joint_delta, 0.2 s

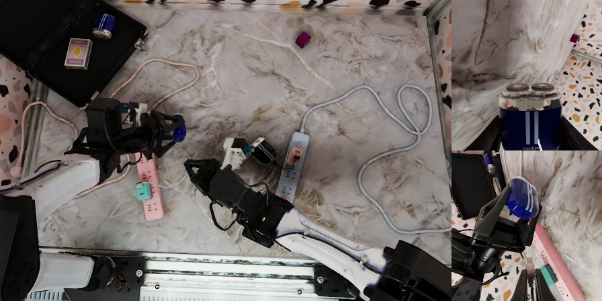R joints 60 101 48 25 3 97, 250 98 110, 50 72 -47, -34 -34 -88, 8. L joints -7 100 39 11 44 -70, 347 146 65, 39 -75 -53, 52 -29 80, 57. Camera 132 8 769, 23 2 -97, 4 -100 -1

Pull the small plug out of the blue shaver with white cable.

R501494500496500501492 L500500496503499498483
